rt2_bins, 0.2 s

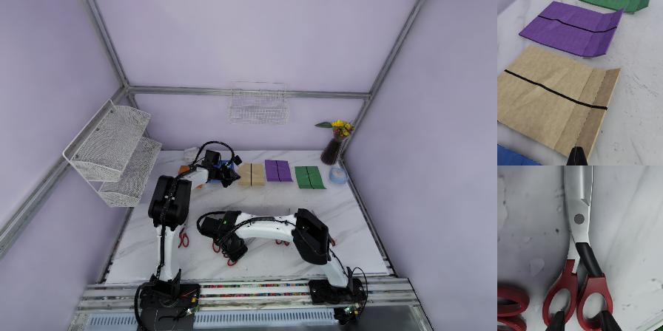R 131 82 35, -3 -3 -100, -75 -66 4, 24. L 476 65 82, 30 -75 -59, -93 -38 1, 0. Camera -146 67 867, 67 -5 -74, -4 -100 4

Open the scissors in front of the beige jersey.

0 126 130 128 128 128 129 191 128 128 128 128 128 128 255
